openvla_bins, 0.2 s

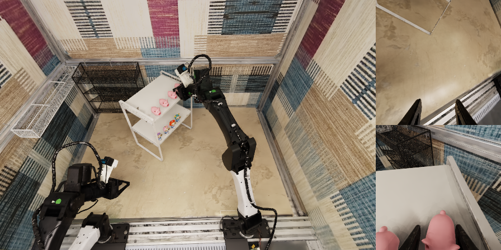R -46 -181 854, -66 -24 71, 70 -56 45, 45. L -267 242 718, 54 7 84, 84 -5 -53, 41. Camera 898, -1 -63 -78

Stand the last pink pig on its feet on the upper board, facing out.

128 128 127 128 128 128 121 128 128 128 128 128 128 118
